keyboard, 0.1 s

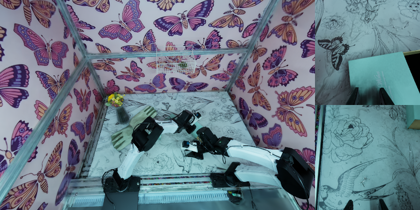R 161 796 299, -65 76 5, 7 -1 100, 35. L 244 823 503, 67 66 34, 46 -1 -89, 28. Camera 872, -2 76 65, 100 2 0

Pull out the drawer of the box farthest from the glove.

R> d7 f12 s7 k2 l2 x1
